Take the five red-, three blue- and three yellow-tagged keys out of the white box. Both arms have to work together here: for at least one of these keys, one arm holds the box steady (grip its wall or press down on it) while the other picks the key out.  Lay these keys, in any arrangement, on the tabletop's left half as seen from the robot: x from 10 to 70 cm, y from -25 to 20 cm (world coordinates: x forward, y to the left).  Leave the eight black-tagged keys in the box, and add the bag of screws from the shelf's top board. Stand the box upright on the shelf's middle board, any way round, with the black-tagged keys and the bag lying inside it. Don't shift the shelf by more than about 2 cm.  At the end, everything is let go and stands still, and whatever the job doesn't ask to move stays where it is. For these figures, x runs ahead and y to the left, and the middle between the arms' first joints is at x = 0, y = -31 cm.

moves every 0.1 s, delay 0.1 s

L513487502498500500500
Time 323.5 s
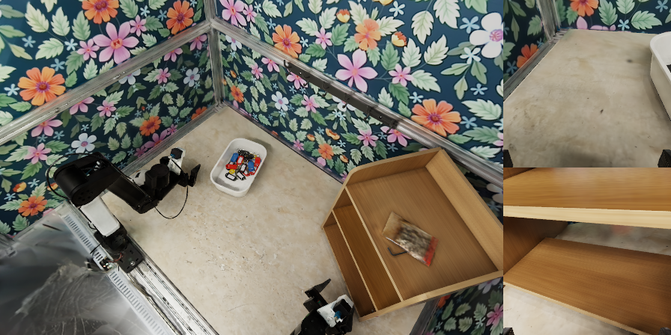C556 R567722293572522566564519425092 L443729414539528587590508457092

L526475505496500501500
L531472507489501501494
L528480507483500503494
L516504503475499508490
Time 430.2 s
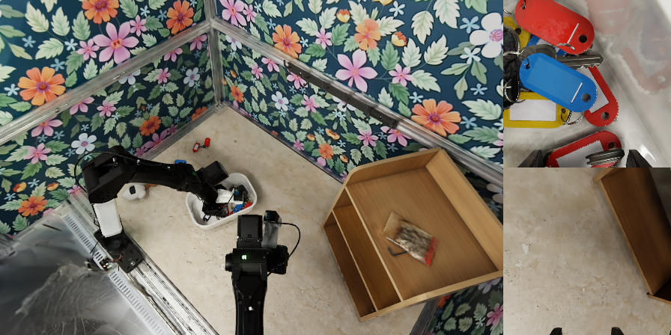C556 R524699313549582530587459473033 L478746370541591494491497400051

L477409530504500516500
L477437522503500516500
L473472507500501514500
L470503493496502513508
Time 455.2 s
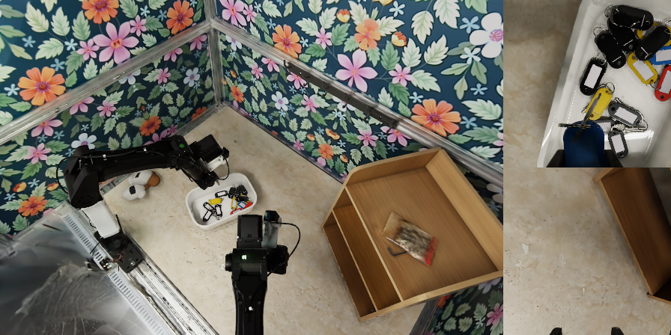C556 R524699313549582530587459473033 L464721387518596519568502427022

L455501553495521505500
L458500555495522504500
L459503557495522504500
L469524545494520504500
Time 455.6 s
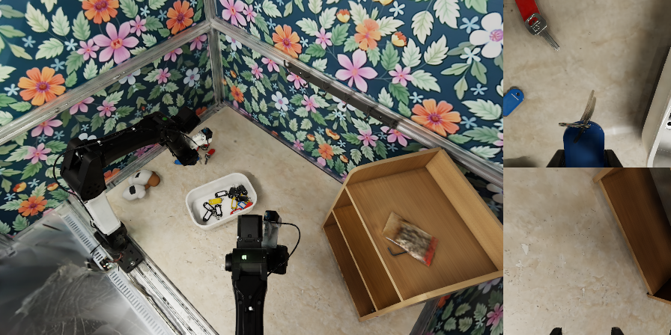C556 R524699313549582530587459473033 L447720408516597516560504420022

L479542533494518503500
L499557518494514501500
L514562513496511498500
L525557512498507497500
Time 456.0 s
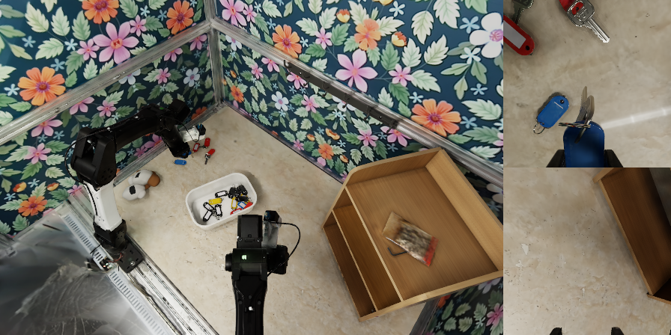C556 R524699313549582530587459473033 L438731419512599510551503414022

L531551516499505496500
L533541515500504496500
L530534513500503496500
L520527506498502497500
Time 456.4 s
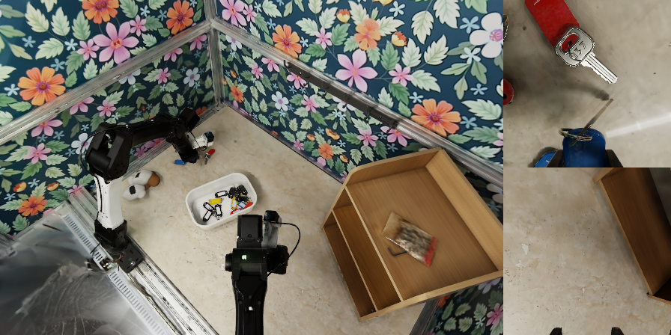C556 R524699313549582530587459473033 L445744423513599511547503412022

L514516504498501497500
L511505505499500497514
L509503504499500497513
L509504503498500497508
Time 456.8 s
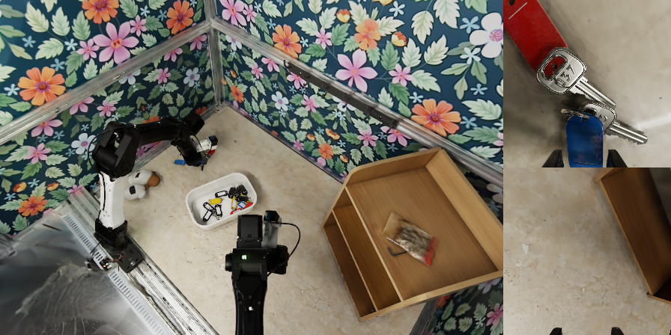C556 R524699313549582530587459473033 L447748424513599510546503412031

L508505501498501498500
L507505500498501498500
L504505498
L502503498
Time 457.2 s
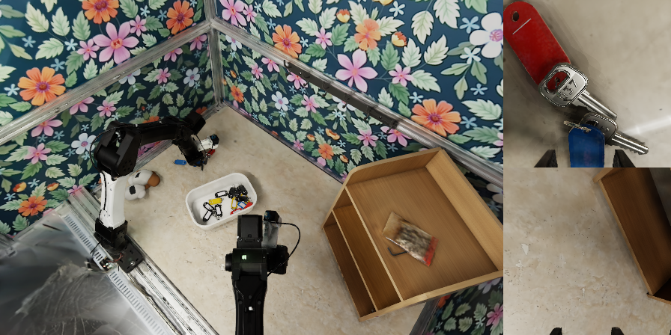C556 R524699313549582530587459473033 L448749425514599509546502411034

hold
L500473499
L499446499
L499421498
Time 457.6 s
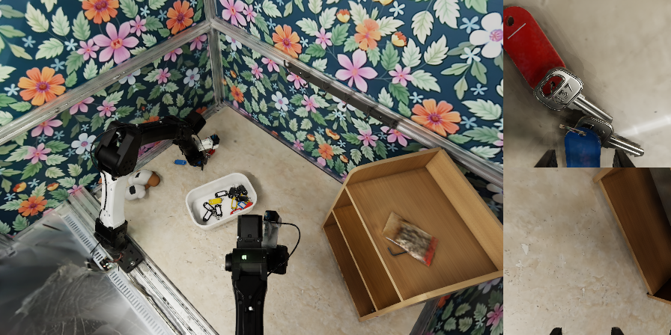C556 R524699313549582530587459473033 L449747425515598509546500411034

L497407492
L511421469498503501500
L525443446496506503500
L540475426494509505500
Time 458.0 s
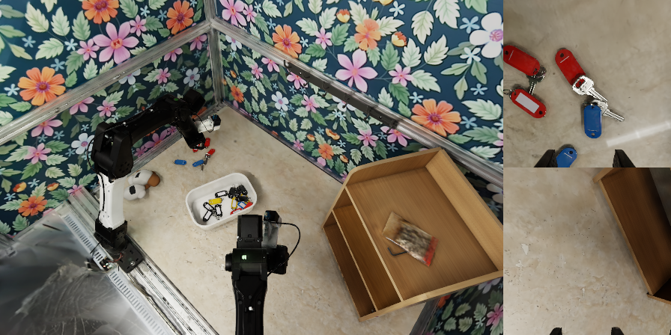C556 R524699313549582530587458473033 L455723426519597513545503411034

L547493423494510506500
L547498430497508505500
L546499438500506504500
L547502443501505504500
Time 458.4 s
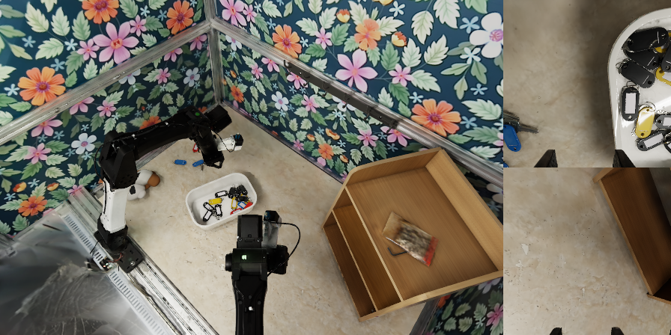C556 R524699313549582530587458473033 L475721401518598503529498404034

L549506446501505504500
L535527462501502504500
L518545478501500505500
L502537495501497504500
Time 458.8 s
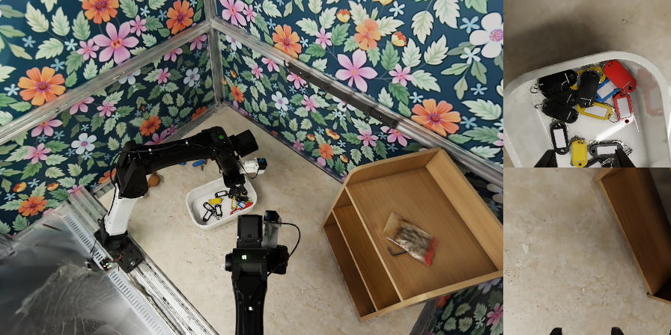C556 R524699313549582530587458473033 L492724381517599500519497402034

L497523508503496503500
L498507510504497501500
L496502509504498501500
L494502507503498502500
